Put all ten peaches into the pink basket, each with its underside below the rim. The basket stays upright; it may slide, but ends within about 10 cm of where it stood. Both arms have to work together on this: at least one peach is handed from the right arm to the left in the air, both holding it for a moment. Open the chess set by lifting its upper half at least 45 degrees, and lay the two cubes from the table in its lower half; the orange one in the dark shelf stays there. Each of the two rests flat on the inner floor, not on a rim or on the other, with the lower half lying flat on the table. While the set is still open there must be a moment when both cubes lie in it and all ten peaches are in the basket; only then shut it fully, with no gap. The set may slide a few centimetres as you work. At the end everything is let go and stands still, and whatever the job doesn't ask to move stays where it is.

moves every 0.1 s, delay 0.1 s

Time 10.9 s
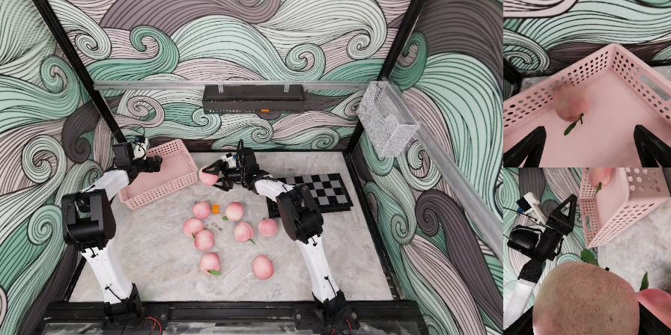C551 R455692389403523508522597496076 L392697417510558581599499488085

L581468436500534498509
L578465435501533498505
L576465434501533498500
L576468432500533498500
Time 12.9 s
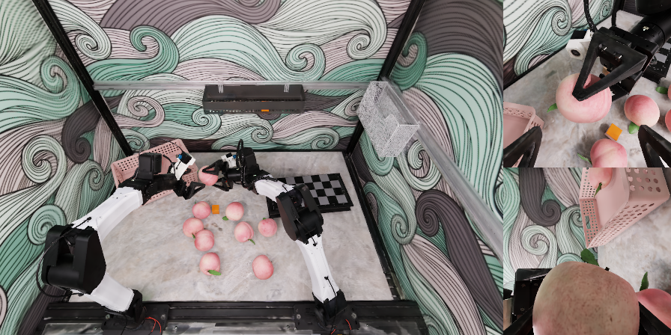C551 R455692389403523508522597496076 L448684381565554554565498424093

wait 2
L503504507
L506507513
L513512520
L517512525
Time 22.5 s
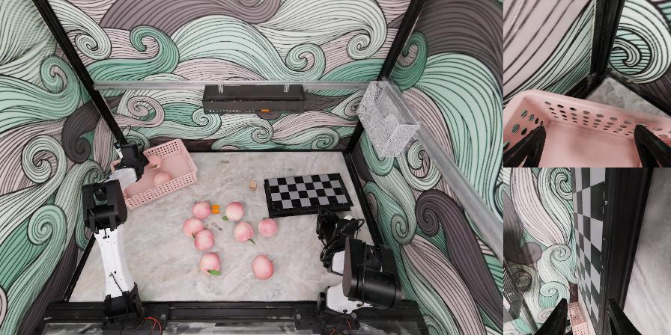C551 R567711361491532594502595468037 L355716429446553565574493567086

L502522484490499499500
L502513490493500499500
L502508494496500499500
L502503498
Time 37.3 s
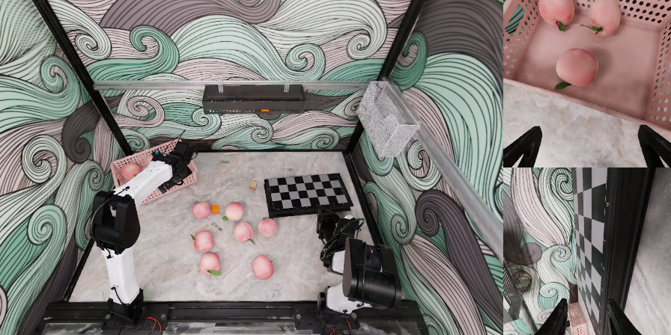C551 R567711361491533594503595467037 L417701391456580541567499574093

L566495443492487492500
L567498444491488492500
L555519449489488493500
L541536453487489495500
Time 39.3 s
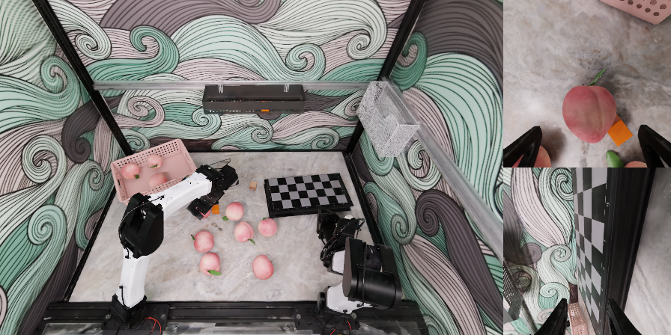C551 R567711361491533594502595467037 L449711368462589524555501584093

L501498502
L501498501
L501498502
L501498501
L501498501
L501498501
L499505502
L498512501
L496524502
L494533502
L494534506
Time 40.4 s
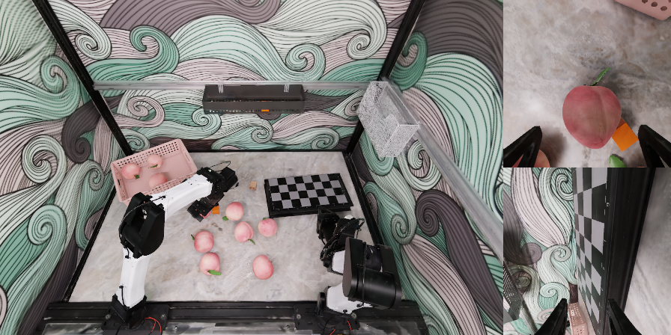C551 R567711361491533594502595467037 L448715367461589523555502584093

L496533508
L497529509503501498500
L498526508502502498500
L499516507502502499500
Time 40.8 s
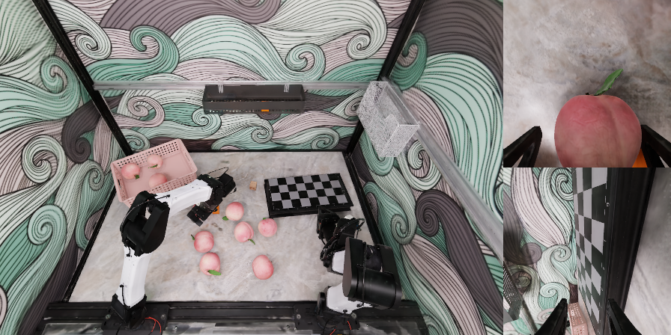C551 R567711361491533594503595467037 L446724367461589523554502584093

L501508506
L501502503501502499495
L501500501501502500495
L501499501501501500490
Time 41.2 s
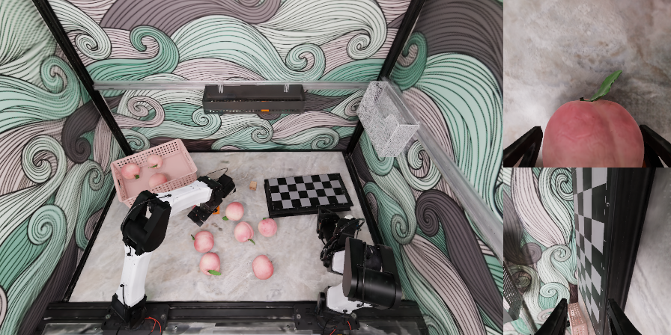C551 R567711361491533594503595467037 L446726369462589524554500584091

L501497501501501500490
L500495501501501500490
L500493501501501500490
L500493501501501500490
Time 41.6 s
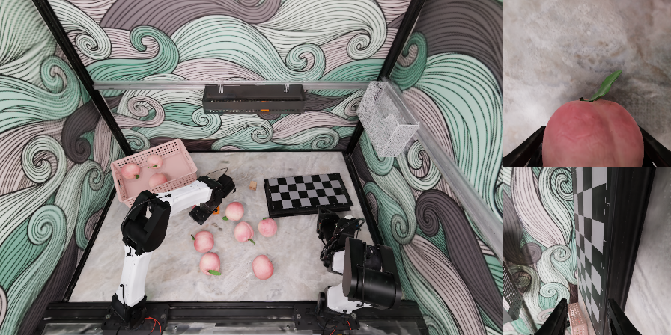C551 R567711361491533594502595467037 L446726369462589524554500584077

L500493502501501500490
L500493502501501500490
L500493502501501500490
L501493502501501499490
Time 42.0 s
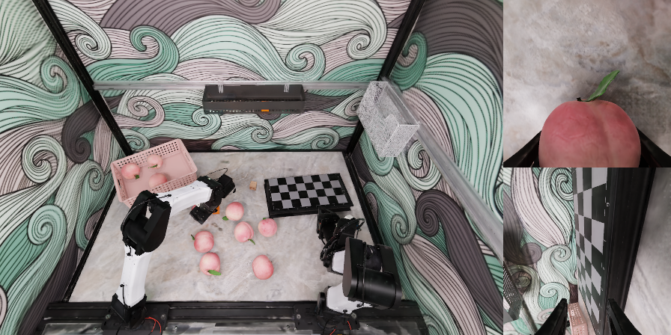C551 R567711361491533594502595467037 L446726368462589524554501584070

L501493503501501499495
L501493503501501499495
L501494502501501499495
L500495501501501500505
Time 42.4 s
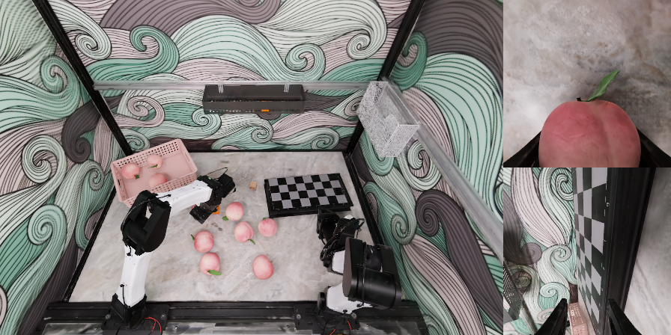C551 R567711361491533594502595467037 L446726369462589524554501584070

L500496500
L500496500
L500496500
L499496500
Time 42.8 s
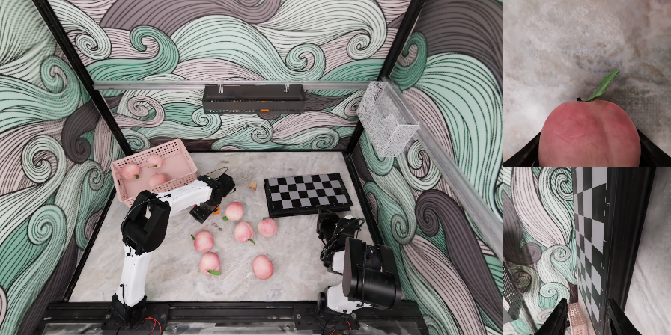C551 R567711361491533594502595467037 L446725369462589524555501584070

L499498500
hold
hold
hold
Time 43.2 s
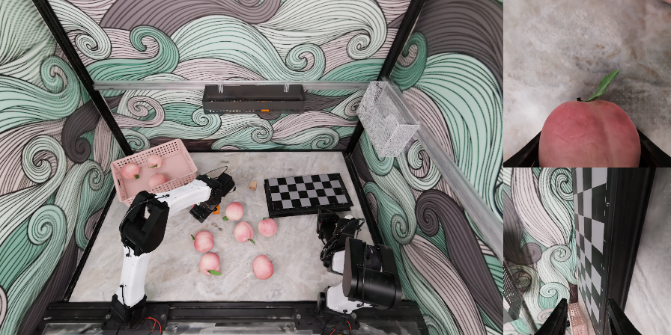C551 R567711361491533594502595467037 L446724369463589525555500584070

L499502499
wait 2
L499501500
L499502500
hold
L500488499
L502475498
L505453497501499501500
L508435498
L499421501503497501500
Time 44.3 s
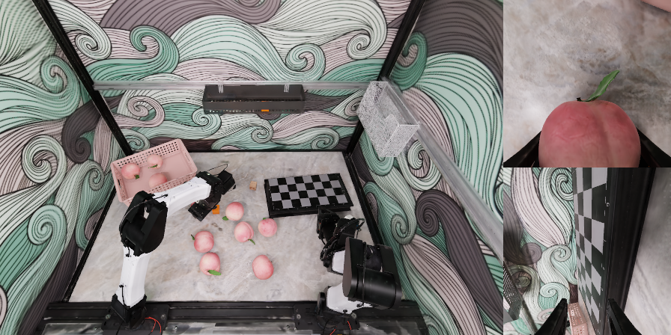C551 R567711361491533594502595467037 L447718369462589524555501584070

L486418501502496502500
L456440511500495505500
L432462518499494507500
L414486528498494508500
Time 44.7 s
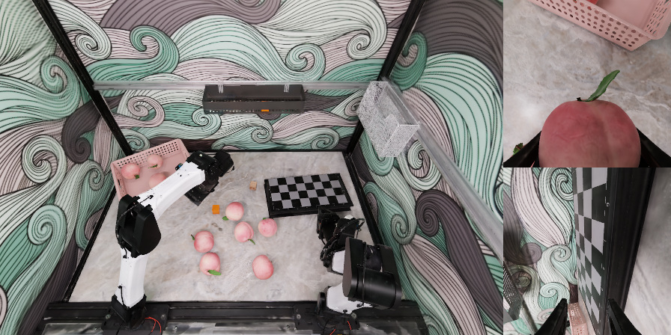C551 R567711361491533594502595467037 L443695373462588528552496585070

L413497536499496507500
L420502540501499506500
L425505544503501505500
L427507548504501505500
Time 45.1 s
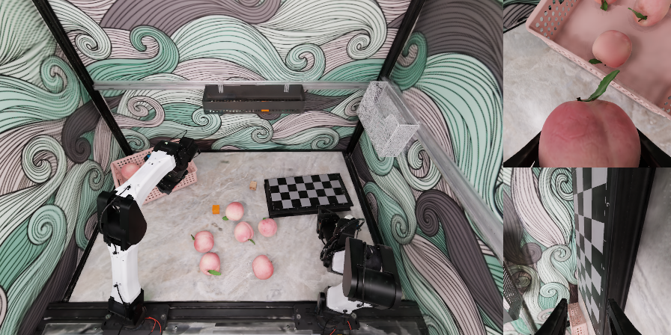C551 R567711361491533594502595467037 L413693382453586521543501590070

L426510552504501505500
L426513556504501505500
L425514557504501505500
L432524551504501505500
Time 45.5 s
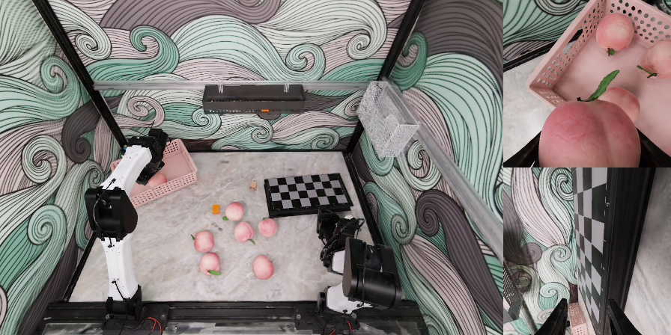C551 R567711361491533594502595467037 L387695394449584520539502592070

L439534545504501505500
L459549532503502504500
L474557525504502503500
L490555520504502502500
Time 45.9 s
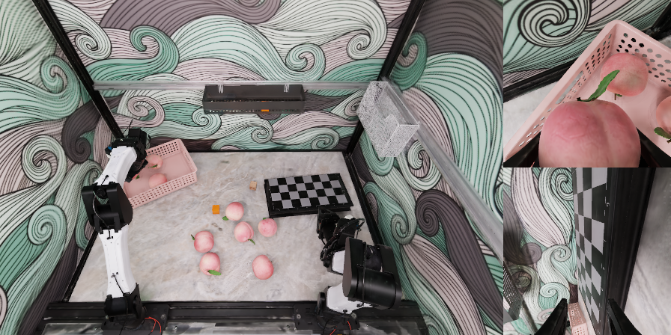C551 R567711361491533594502595467037 L367706402445582518536503593070

L496551518505502502500
L496540519507501502500
L495534516506500502500
L496522516506500502516
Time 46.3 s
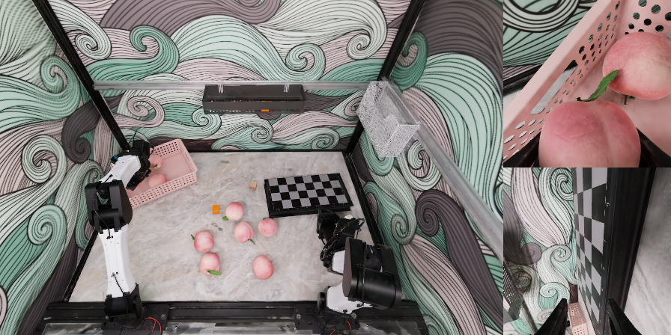C551 R567711361491533594502595467037 L366719403445581519538504593070

L497514514505500501516
L498511511504500501511
L498512509
L499512508
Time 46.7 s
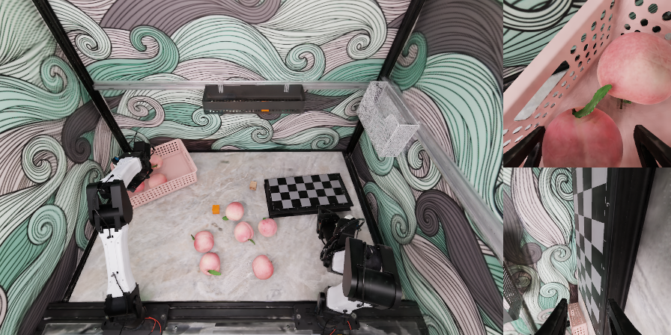C551 R567711361491533594502595467037 L365721405444580521537501593085

L499512507
L499512507
L499512506
L500511503
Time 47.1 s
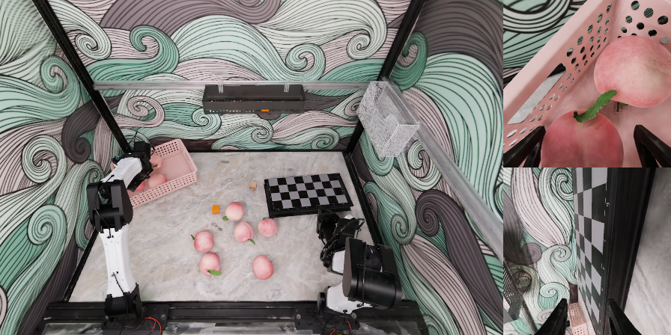C551 R567711361491533594502595467037 L365721406444579523537500593085

L500506502
hold
hold
hold
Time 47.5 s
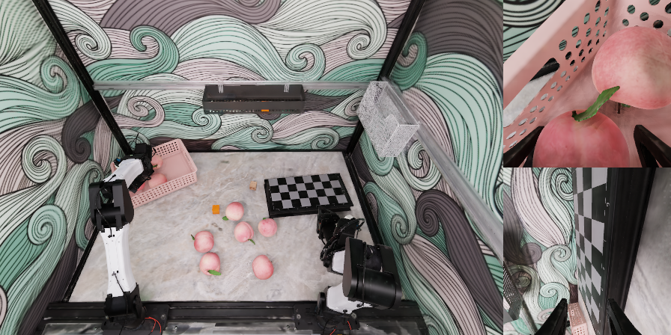C551 R567711361491533594502595467037 L365724406444579523537500593085

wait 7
L504484499500501499500
L507470498499502499500
L515448493499504499500
L522429488500505498500
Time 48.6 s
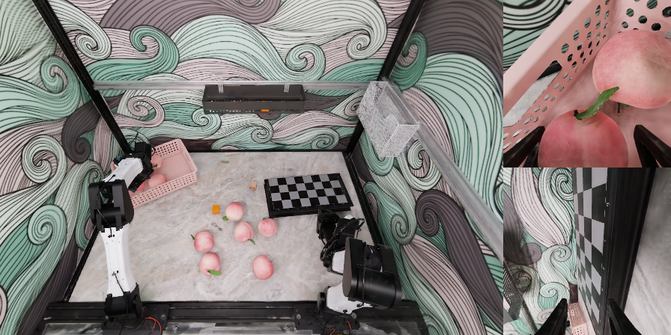C551 R567711361491533594502595467037 L365722406444580522538501593085

L541423472500509497500
L556421461500512497500
L568444446499514496500
L572471438497514495500
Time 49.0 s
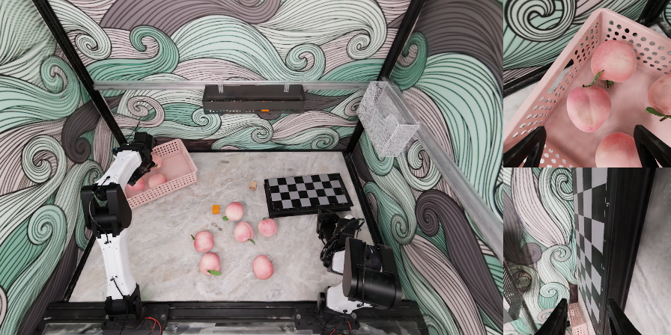C551 R567711361491533594502595467037 L376701400446580527546501589085

L572496433495513495509
L570503436496512494509
L569502438498511494505
L569497439500510493500
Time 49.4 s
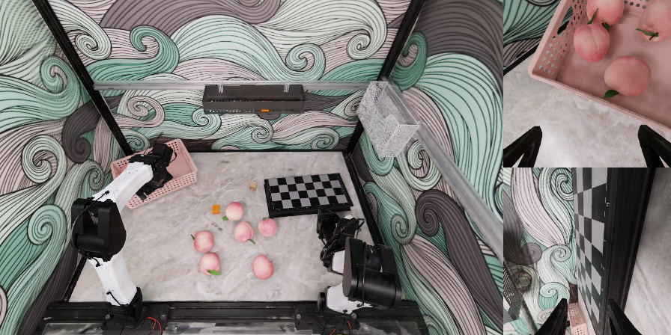C551 R567711361491533594502595467037 L400699380453583530561506579093

L568497438500510493500
L566499436499509493500
L564502434498508494500
L563504432497507494500
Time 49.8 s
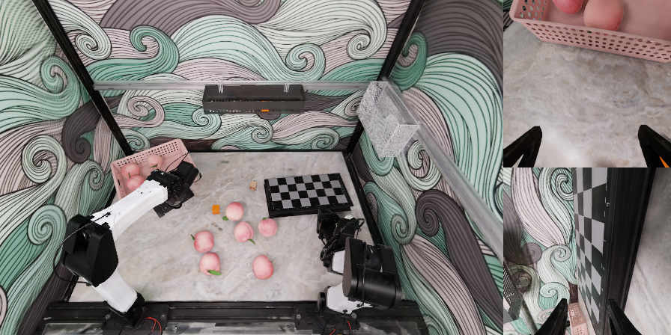C551 R567711361491533594502595467037 L425699362463585537574503567093

L561506431496507494500
L559506431496506495500
L547517440496504495500
L535528450496503496500
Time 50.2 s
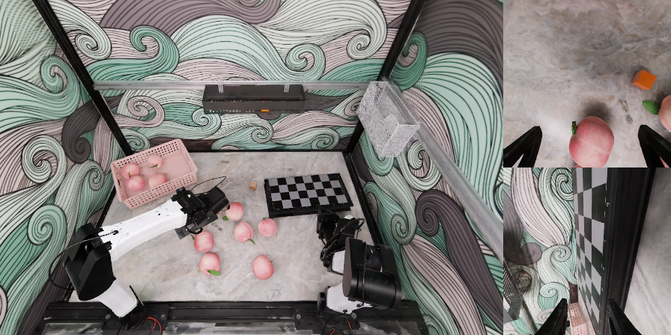C551 R567711361491533594502595467037 L449700343473587541584500554093

L514533469496499498500
L503531486497497498500
L499520495498497498500
L499511497499497498500
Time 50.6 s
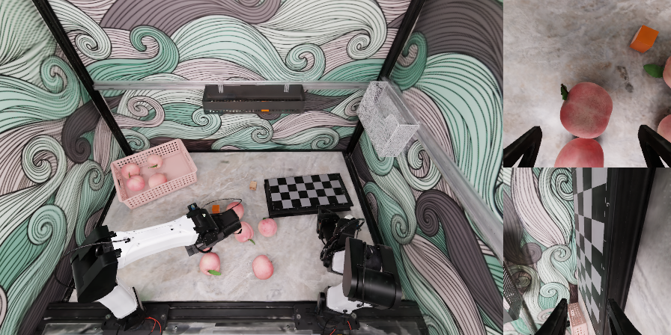C551 R567711361491533594502595467037 L456709334476588540587501550093

L498505497499498498500
L496505496498498499500
L495505495498498500500
L494505494497498500500
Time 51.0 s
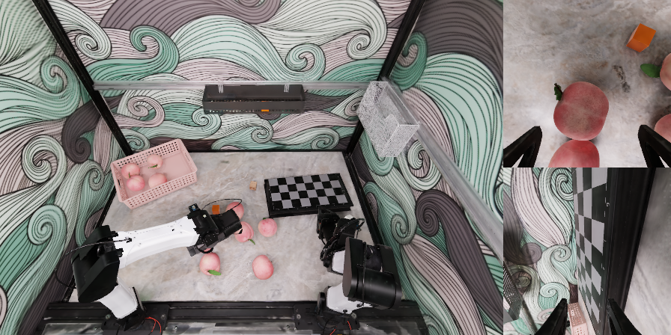C551 R567711361491533594502595467037 L457710334478589541586498550093

L495503495498498500500
L496501496
L497500497
L498499498
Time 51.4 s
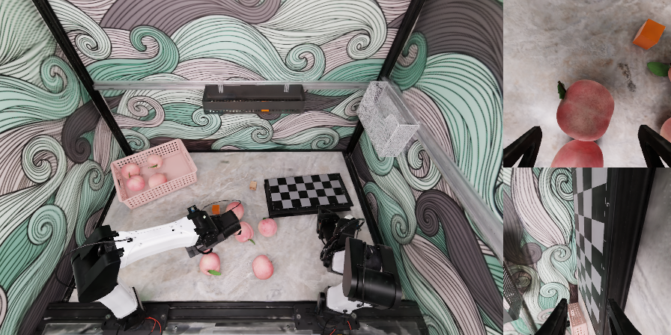C551 R567711361491533594502595467037 L456711333477589539586499552093

L499498499
L499497500
L499497500
L499497500
L499497500
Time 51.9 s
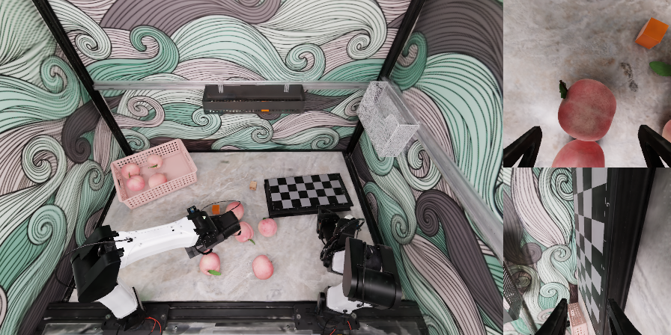C551 R567711361491533594502595467037 L456711333477589538585500552093

hold
hold
hold
hold
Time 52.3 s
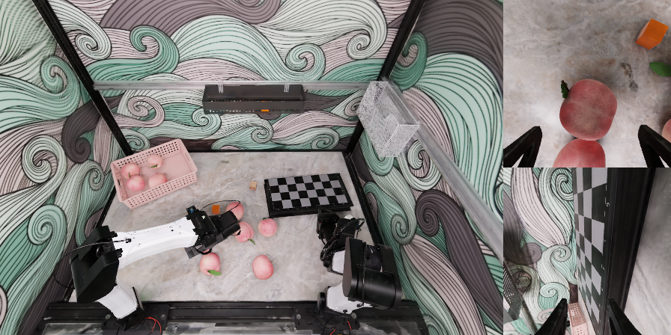C551 R567711361491533594502595467037 L455711333477589538585500552093

hold
L499507502
L497514504
L495525506
L497532508
L500534509
L504534510
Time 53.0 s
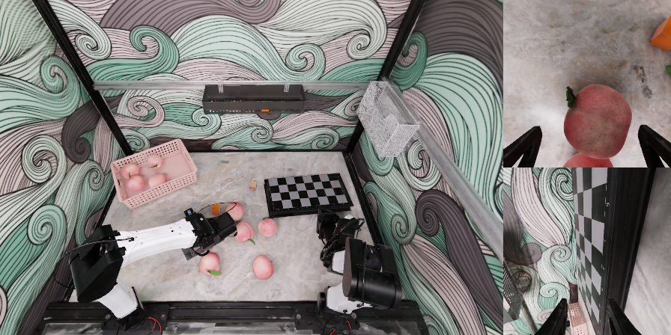C551 R567711361491533594502595467037 L452717333476589538584501554093

L505532510
L505530509
L505520507
L505512504
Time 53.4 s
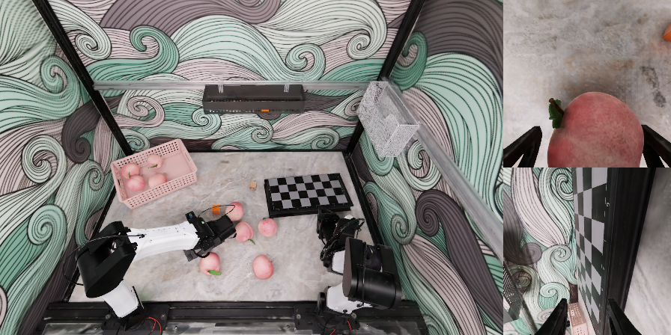C551 R567711361491533594502595467037 L451724335476589538584500554093

L505505503500502500495
L504503501500502501495
L504502501500501501490
L503501501500501501490
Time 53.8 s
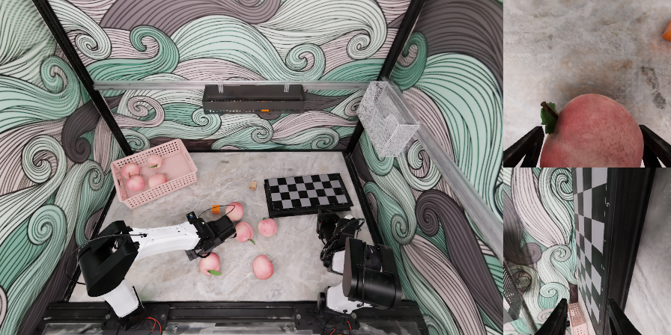C551 R567711361491533594502595467037 L452725336477589539585499553088

L503498501500501501490
L503496502500501501490
L503496502500501500490
L504497503500501500490
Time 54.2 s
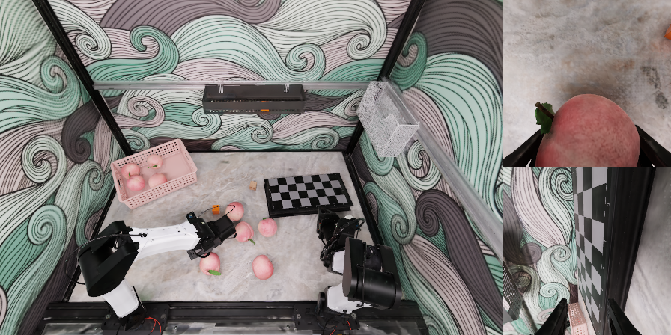C551 R567711361491533594502595467037 L451725335476589538585500553076

L505497502500501500490
L505497502501501499490
L506498503501501499495
L505498503501501499495
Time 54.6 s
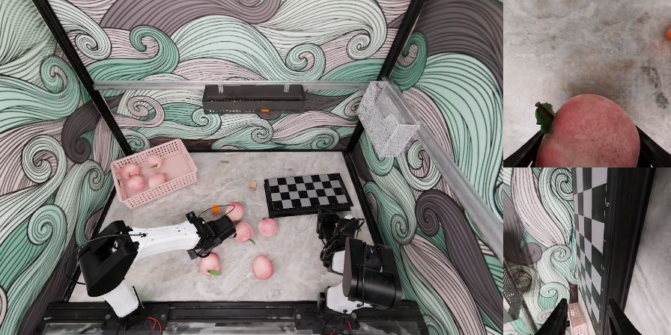C551 R567711361491533594502595467037 L451725335476589538585501553074

L505498503501501499495
L504499502501501499505
L503500501
hold
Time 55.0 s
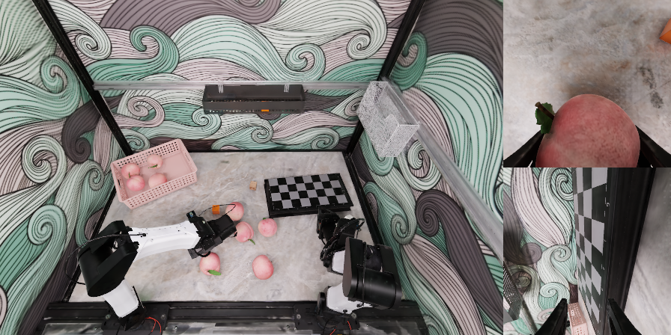C551 R567711361491533594502595467037 L452724336476589538585500553074

hold
hold
hold
hold
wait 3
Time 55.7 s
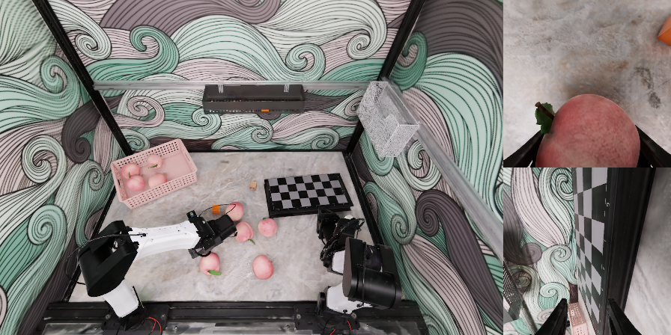C551 R567711361491533594502595467037 L452724336477589539585499553074

L500487499
L500474499501501502500
L493460512503501503500
L483451524506502504500
L467456547508503507500
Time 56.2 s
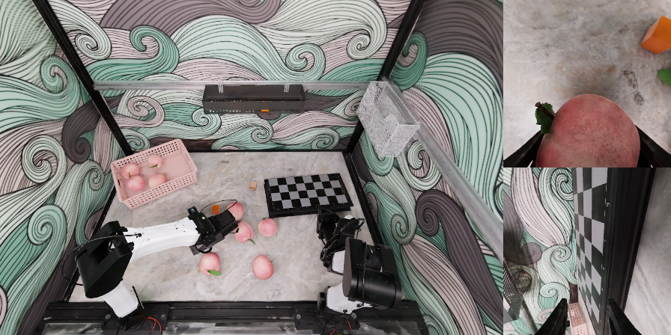C551 R567711361491533594502595467037 L454717338479589541585497552074

L454466564509504509500
L451474573510505511500
L456477577511508510500
L464476582513510509500
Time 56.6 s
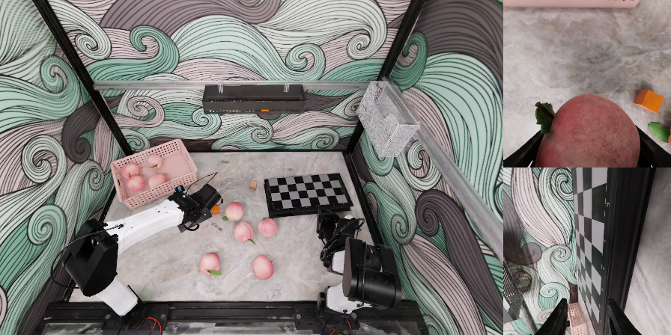C551 R567711361491533594502595467037 L440707357473585546585498553074

L466478586513510509500
L465479587513509509500
L466478587513509508500
L467476587513509507500
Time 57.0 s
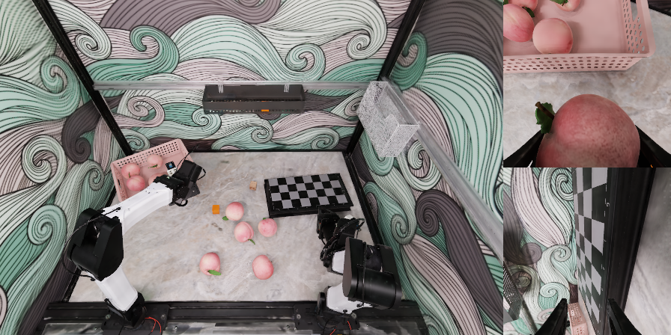C551 R567711361491533594502595467037 L426701382470577556587499549074

L468476587514510506500
L468476587514510506500
L468477587514510506500
L469478587514509505500
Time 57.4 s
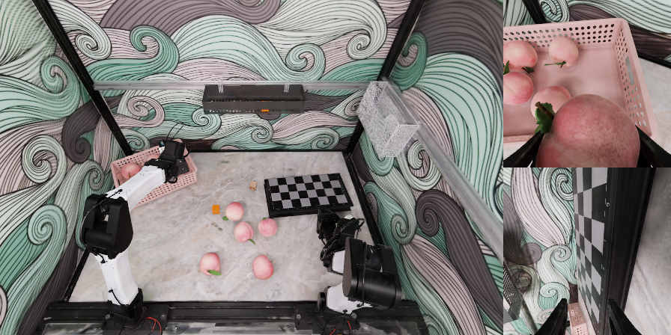C551 R567711361491533594502595467037 L413695408468569565590500544074

L470479587514509505500
L475498577513509505500
L480516567512508505500
L492539546509507504500
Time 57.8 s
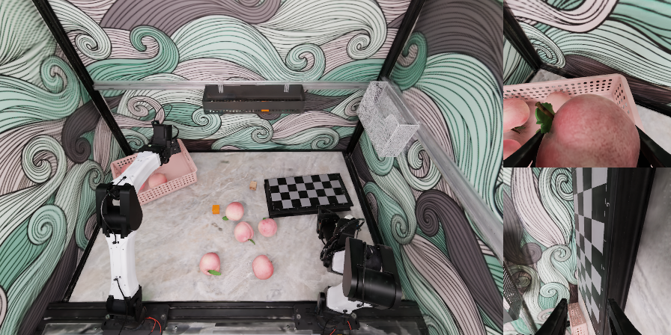C551 R567711361491533594502595467037 L401692434468558574592500540074

L500549533508506502500
L505548523509505501500
L508547519510505501500
L507544517510504500500
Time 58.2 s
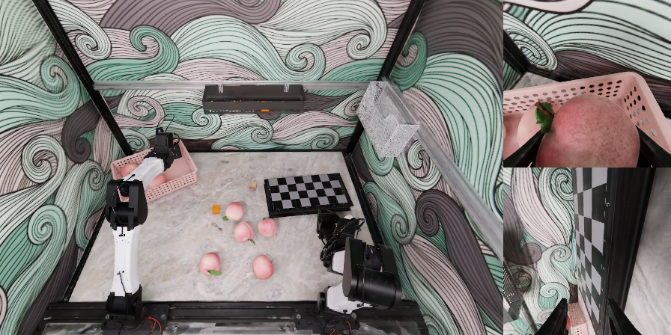C551 R567711361491533594502595467037 L398709441468556576593502537074

L507541516509504500500
L507531513509503500500
L507522512508503499500
L507510509508502499514
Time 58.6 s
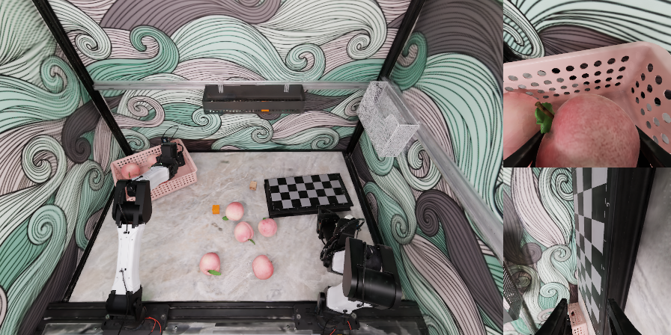C551 R567711361491533594502595467037 L399722443469554578593503535074

L506502508507502499513
L506502505505502499508
L506505503503502499500
L506507502502502499500
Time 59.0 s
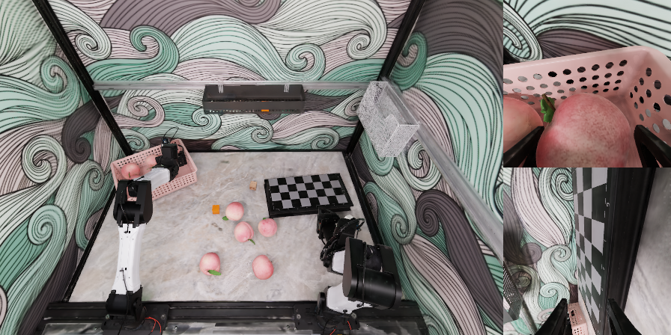C551 R567711361491533594502595467037 L399722445469550581593501535086

L506507502502502499500
L506507502502502499500
L506507502502502499500
L506508502
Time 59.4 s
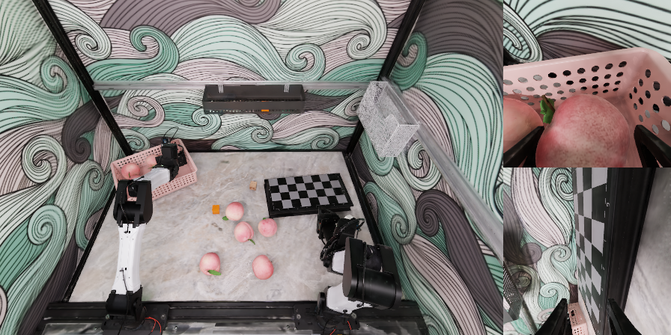C551 R567711361491533594502595467037 L399722445469550581594501535086

L505508501
L503507500
L501504500
hold
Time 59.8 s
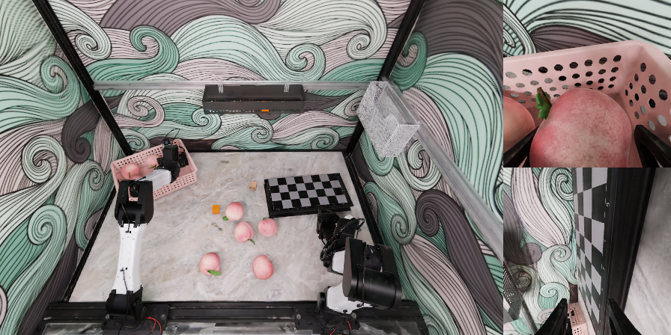C551 R567711361491533594502595467037 L400724445471549582594500534086

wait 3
L501483495
L503467490499501500500
L506447481497501500500
L510420476498502499500
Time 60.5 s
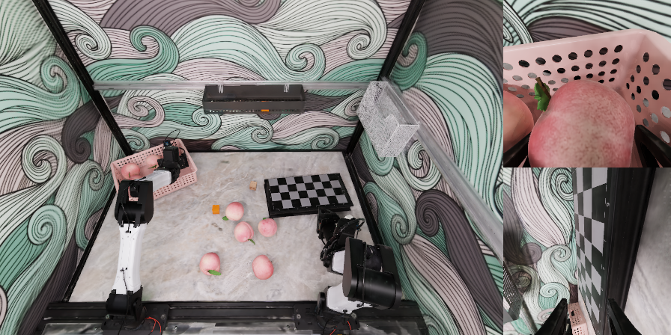C551 R567711361491533594502595467037 L401725443471552580594501533086

L522402467498503499500
L532401457496504498500
L546432442491506498500
L555463432486506497500
